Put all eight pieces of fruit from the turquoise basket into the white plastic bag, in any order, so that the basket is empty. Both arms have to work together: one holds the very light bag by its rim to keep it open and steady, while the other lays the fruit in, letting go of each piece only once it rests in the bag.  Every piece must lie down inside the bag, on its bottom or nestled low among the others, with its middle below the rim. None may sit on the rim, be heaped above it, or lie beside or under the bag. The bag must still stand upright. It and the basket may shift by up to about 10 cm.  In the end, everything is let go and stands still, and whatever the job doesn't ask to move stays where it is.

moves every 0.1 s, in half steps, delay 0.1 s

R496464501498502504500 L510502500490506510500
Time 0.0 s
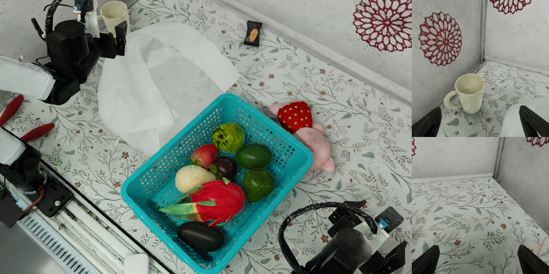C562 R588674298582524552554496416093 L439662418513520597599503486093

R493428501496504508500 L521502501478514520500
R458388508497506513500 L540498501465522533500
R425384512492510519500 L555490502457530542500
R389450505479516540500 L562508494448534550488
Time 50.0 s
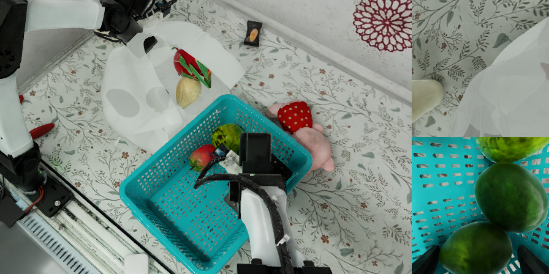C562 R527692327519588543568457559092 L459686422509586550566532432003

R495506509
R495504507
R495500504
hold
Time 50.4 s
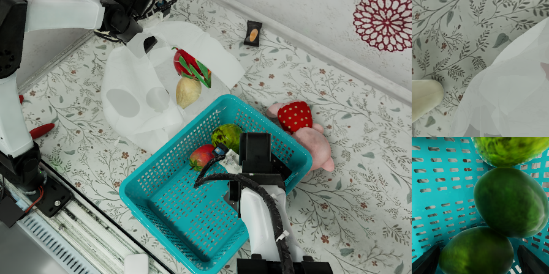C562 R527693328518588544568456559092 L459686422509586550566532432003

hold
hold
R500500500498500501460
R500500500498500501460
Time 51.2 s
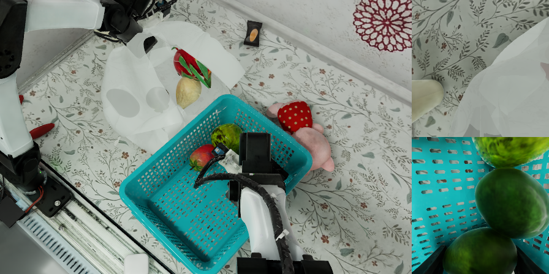C562 R526693328517588544568457559075 L459686422509586550566532432003

R490464490
R476432480503504500490
R462384469504508502490
R453348461507510502490
R444336468507514502490
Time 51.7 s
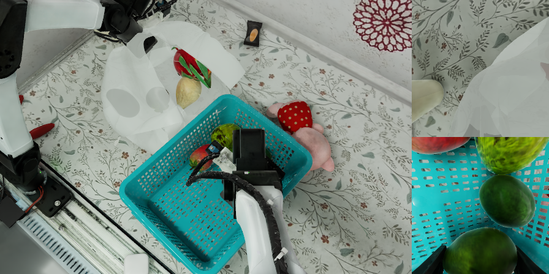C562 R522683326516588545569458559075 L459686422509586550566532432003

R439344469501516502490
R431378497498522504490
R427402521501528507490
R430446557511542517490
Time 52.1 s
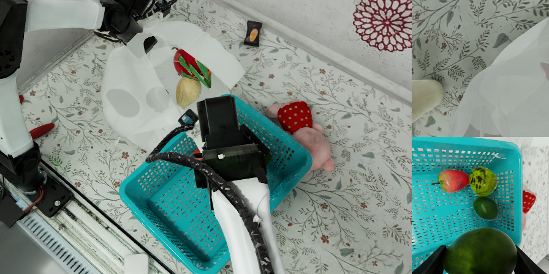C562 R506654329513584552573456552075 L459686422509586550566532432003

R435476581524552527490
R439496606532556530490
R435496632541556531490
R428488656549556532490
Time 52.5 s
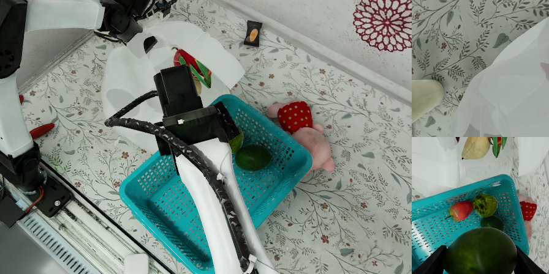C562 R495654343515582555587463532075 L459686422509586550566532432003

R427484662552554533490
R436488650557558536490
R444492638561560538490
R453520620540554527490
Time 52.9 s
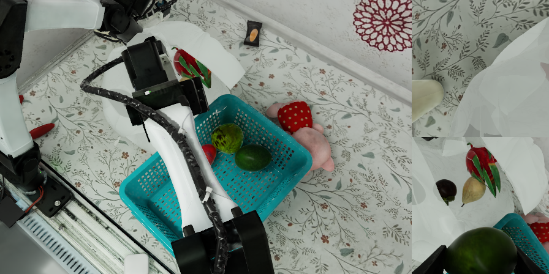C562 R485657363517574565596471508075 L459686422509586550566532432003

R454542615518544516490
R473576581495534504490
R495610532477526493490
R518628481463520486490
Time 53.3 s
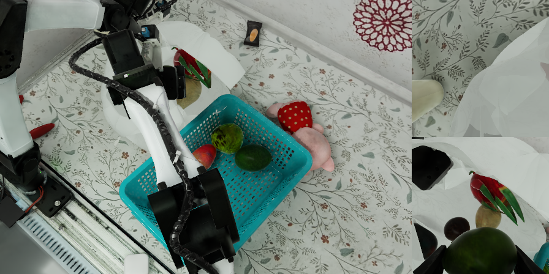C562 R476669381523572566597480487075 L459686422509586550566532432003

R525624464460516486490
R511590481485510497490
R492556512510504510490
R475524539529500520490
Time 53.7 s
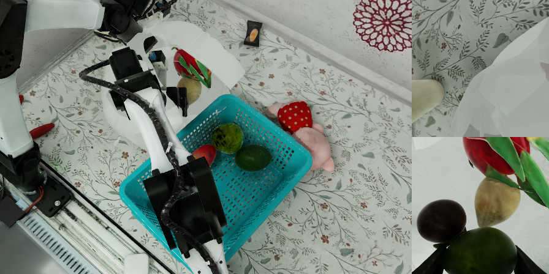C562 R478688377529580552596474486075 L459686422509586550566532432003

R459490564543498527490
R453478569544498532490
R454480568541498531490
R463484553535498528490
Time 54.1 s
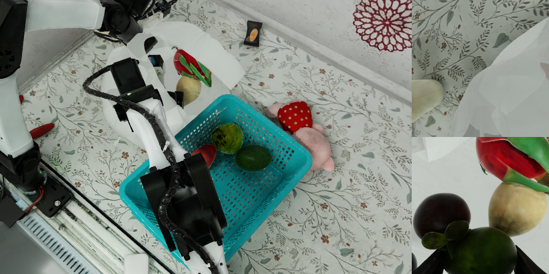C562 R474690383522575563598485485075 L459686422509586550566532432003

R471486541532498523490
R480496532523500515490
R485504525514500511490
R488506517509500508490
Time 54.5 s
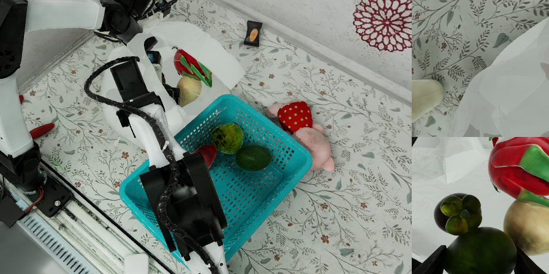C562 R470689388514568572599496485075 L459686422509586550566532432003

R493510513507500505490
R496508511
R499508508
R499508508
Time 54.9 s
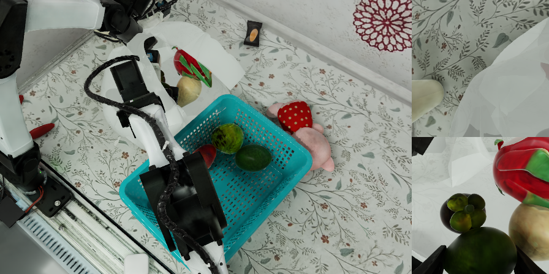C562 R469689389512567573599498485075 L459686422509586550566532432003

R501508507
R502508506
R503508503
R503508500
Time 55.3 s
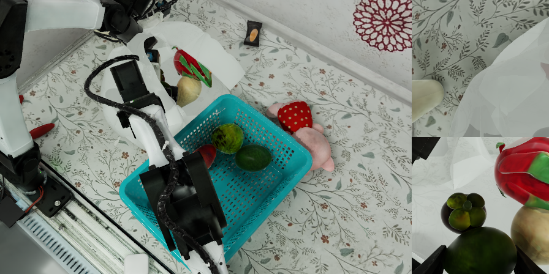C562 R469689390511566574599500485075 L459686422509586550566532432003

R504508499
R505508496
R505508496
R505508496
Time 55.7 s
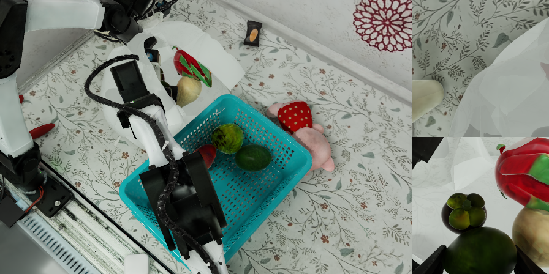C562 R468689390511565575599500485075 L459686422509586550566532432003

R505508496
R505508496497502497516
R505508496497502497516
R505508496497502497514
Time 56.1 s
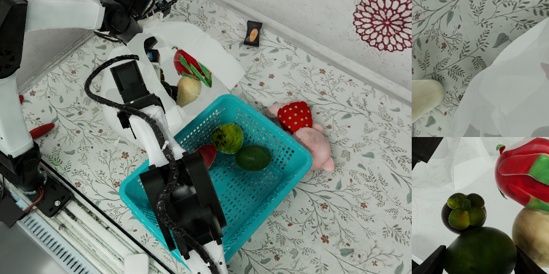C562 R469690390512565575599500484089 L459686422509586550566532432003

R501506494
R499502496
hold
R504462492499494498500
